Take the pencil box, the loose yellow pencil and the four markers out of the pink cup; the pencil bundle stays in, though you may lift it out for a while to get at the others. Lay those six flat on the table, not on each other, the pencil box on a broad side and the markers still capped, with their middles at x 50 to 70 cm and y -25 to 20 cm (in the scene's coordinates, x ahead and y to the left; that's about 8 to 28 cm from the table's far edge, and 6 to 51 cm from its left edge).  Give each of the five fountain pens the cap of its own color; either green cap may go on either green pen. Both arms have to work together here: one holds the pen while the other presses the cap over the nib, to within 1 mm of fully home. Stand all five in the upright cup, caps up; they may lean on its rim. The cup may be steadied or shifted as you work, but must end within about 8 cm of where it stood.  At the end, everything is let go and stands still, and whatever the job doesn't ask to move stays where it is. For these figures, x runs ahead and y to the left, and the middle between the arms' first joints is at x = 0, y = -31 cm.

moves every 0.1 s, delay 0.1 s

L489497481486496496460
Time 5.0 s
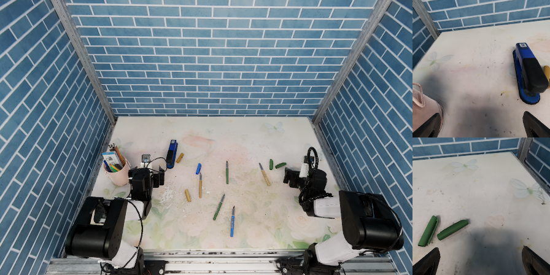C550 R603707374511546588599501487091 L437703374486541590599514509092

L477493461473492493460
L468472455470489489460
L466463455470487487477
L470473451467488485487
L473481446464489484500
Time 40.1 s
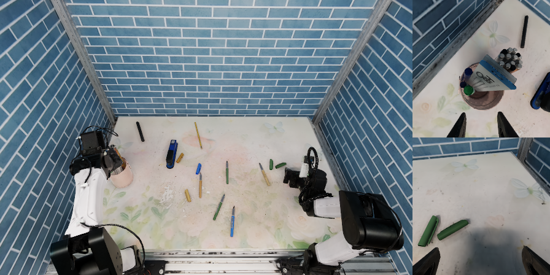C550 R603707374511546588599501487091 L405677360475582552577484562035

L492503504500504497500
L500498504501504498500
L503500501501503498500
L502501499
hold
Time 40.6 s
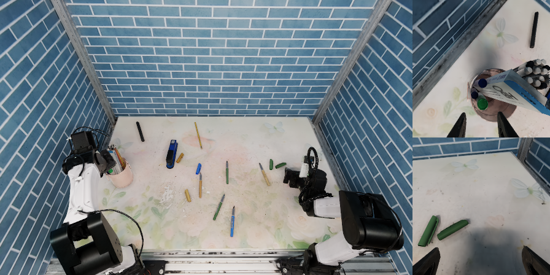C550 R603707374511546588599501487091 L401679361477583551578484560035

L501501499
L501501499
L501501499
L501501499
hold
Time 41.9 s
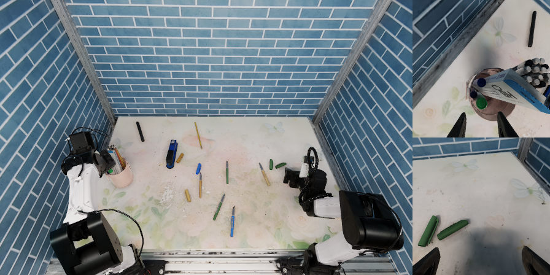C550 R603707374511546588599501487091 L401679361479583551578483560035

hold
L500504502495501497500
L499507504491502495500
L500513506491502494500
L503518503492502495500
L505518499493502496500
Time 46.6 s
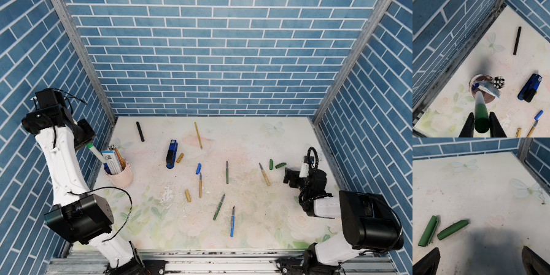C550 R603707374511546588599501487091 L396648365485588544578483560017

L501499495
L500498496
L500498496
L500498497
L500497499
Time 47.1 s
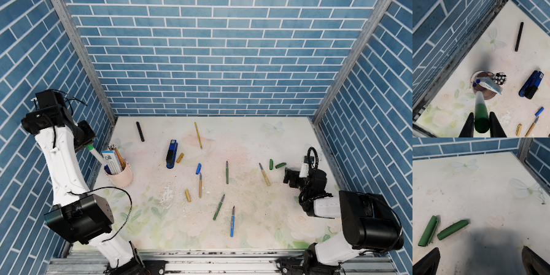C550 R603707374511546588599501487091 L396648363485589542578484560017

L500497500
L500498500
hold
hold
hold
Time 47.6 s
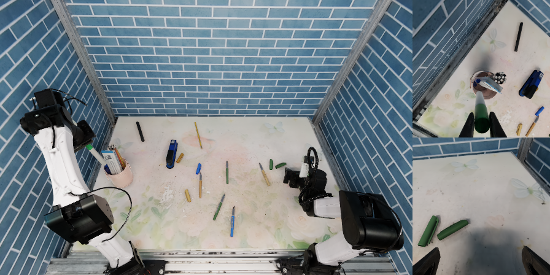C550 R603707374511546588599501487091 L396647363485589543579484560017

L521499501506502504500
L541497501512504509500
L559494500517506512500
L562481503523505514500
L546481518527503514500
L533491531525500511500
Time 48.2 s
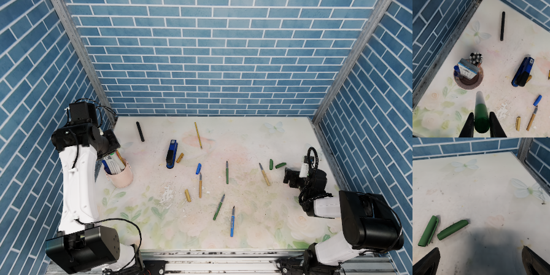C550 R603707374511546588599501487091 L417651360485584553587486547017

L515503551524499510500
L504508565524499509500
L497509573524500510500
L495509577524502510500
L497510578524503511500
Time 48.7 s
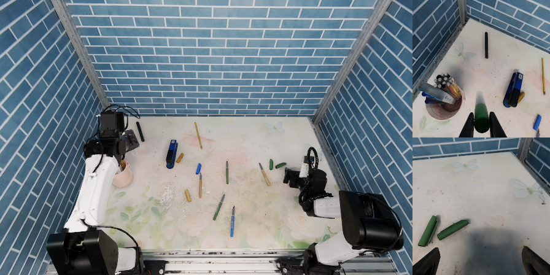C550 R603707374511546588599501487091 L424659377480570568591486540017

L498509576524504511500
L499507575524505512500
L500506574524506512500
L500506573523506512500
L501506572523506512500
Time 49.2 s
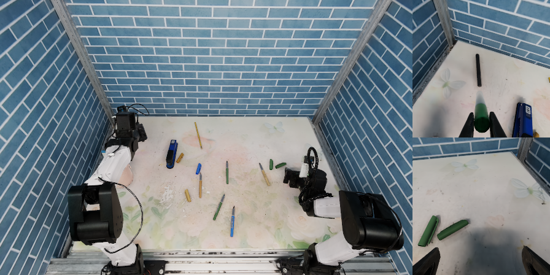C550 R603707374511546588599501487091 L423673403479556580594490532017

L502507573523506511500
L502502575524506511500
L502503568522506510500
L502509558519505509500
L504520532509504505508
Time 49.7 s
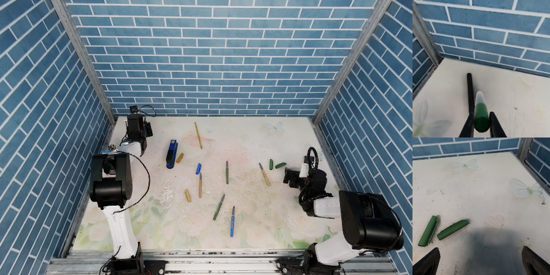C550 R603707374511546588599501487091 L421691428479543588597498524017

L506530511499503501500
L509540492488502498500
L512555481478502495500
L511565480474502494500
L510572479472501494500
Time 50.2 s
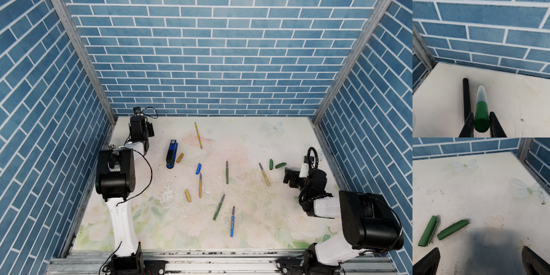C550 R603707374511546588599501487091 L421696433480542588597500522017

L509573480473501494500
L508573479474500494500
L507562480478500495500
L507544485484500495500
L506527490489500496500
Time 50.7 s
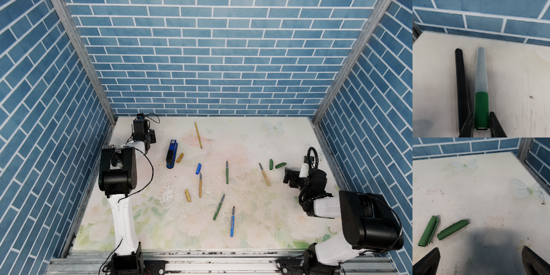C550 R603707374511546588599501487091 L423712429482561578598501521017

L505517494493500497500
L505513495495500498500
L506512496496499498500
L505512497497499498500
L504511497497499498500
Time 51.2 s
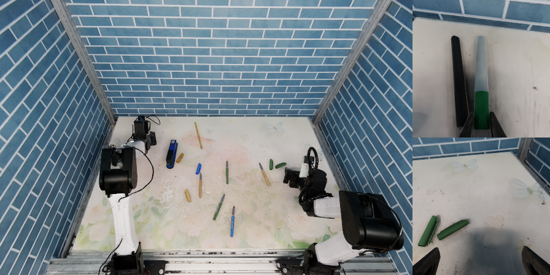C550 R603707374511546588599501487091 L423715428484565574598501521017

L503510497
L503507498
L502504498
L502503499
L502501500
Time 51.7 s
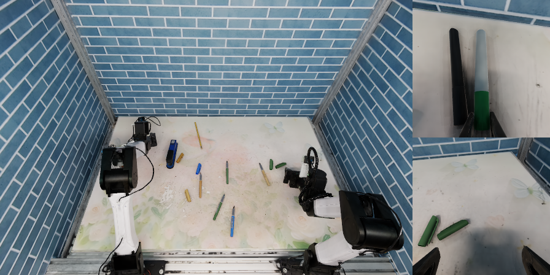C550 R603707374511546588599501487091 L424718427484567573598500522017

hold
L501499501
L501498501
L501498501
L501498501
L500498501
L500498501
L499498501
L499498501
L500498501
L499498501
L499498501
L500498501
L499498501
L500498501501500500514
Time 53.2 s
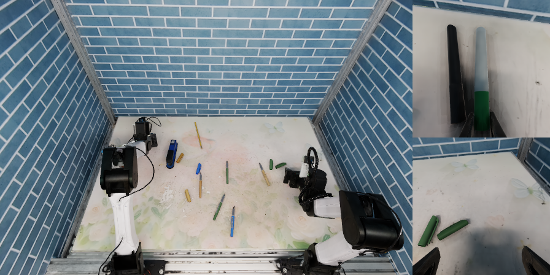C550 R603707374511546588599501487091 L424718427484568572598499522017

L500498501501500500509
L500498501
L499498501
L500498501
L500498501
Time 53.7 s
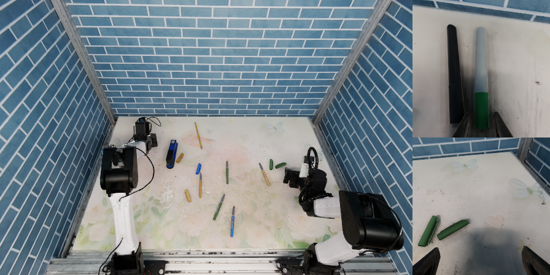C550 R603707374511546588599501487091 L424718427484568572598499522026

hold
L501481495499500500500
L503464489497501500500
L503450477496502499505
L503435469497504498505
L504435454496506497500
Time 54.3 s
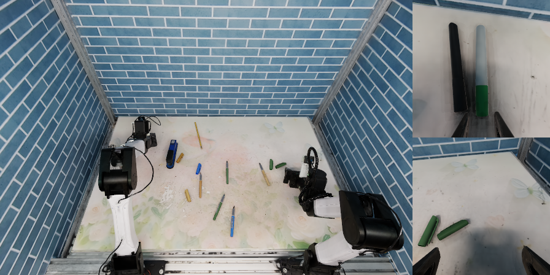C550 R603707374511546588599501487091 L425713424486570570598499521029

L504448440492508497500
L503464429487509497500
L500473425485510496500
L500474423484510496500
L502472422485510496500
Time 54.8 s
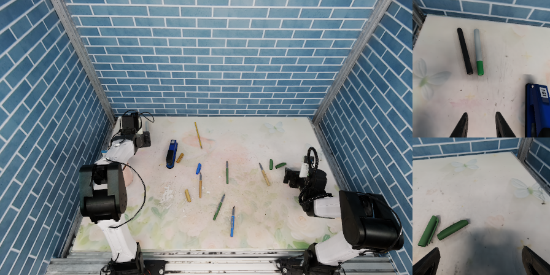C550 R603707374511546588599501487091 L426692404495574567599496512030

L504471422485511496500
L506471420485511496500
L506473419484511495500
L507475417483511495500
L507475419483512495500
